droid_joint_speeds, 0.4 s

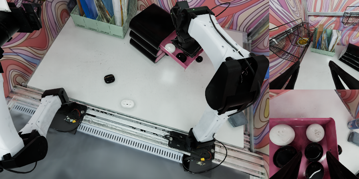R joints 28 109 97 -68 27 58, 386 -187 154, 35 -33 -88, -55 -83 9, 59. L joints 26 35 68 -50 11 3, 198 362 387, 93 23 -27, 24 -97 0, 72. Camera -96 -66 696, 38 10 -92, 28 -96 0

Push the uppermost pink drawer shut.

[-0.01, 0.08, 0.49, -0.38, -0.01, -0.02, 0.38, 0.00, 0.00, 0.00, 0.00, 0.00, 0.00, 0.25]
